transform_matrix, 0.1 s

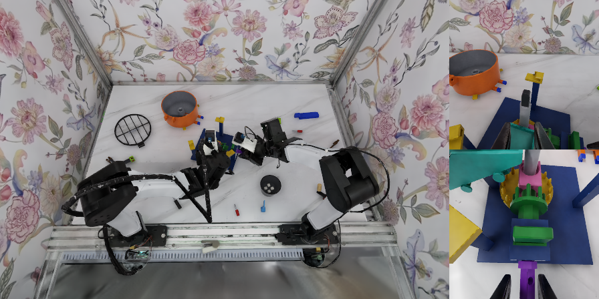R 304 -78 67, 27 65 -71, 95 -30 8, 25. L 300 40 166, 97 -2 -23, -2 -100 1, 22. Camera -159 4 903, 50 -1 -87, -1 -100 0
right matrix: 0.164 0.950 0.267 0.304 0.697 -0.303 0.650 -0.078 0.698 0.080 -0.712 0.067; gripper: 0.025
left matrix: 0.233 -0.021 0.972 0.300 0.005 -1.000 -0.023 0.040 0.972 0.011 -0.233 0.166; gripper: 0.022

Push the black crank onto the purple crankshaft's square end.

right matrix: 0.163 0.949 0.269 0.305 0.698 -0.304 0.649 -0.078 0.698 0.081 -0.712 0.067; gripper: 0.000
left matrix: 0.234 -0.021 0.972 0.300 0.003 -1.000 -0.022 0.040 0.972 0.009 -0.234 0.166; gripper: 0.021
